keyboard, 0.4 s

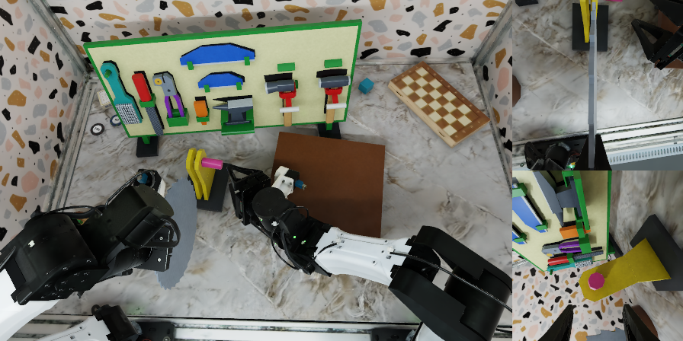R -91 710 330, -59 29 75, -5 92 -39, 49. L -203 614 174, 11 92 37, 99 -6 -15, 3. Camera 860, -5 90 44, 100 6 0

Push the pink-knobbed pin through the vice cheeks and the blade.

R> a1 f1 s1 L> x3
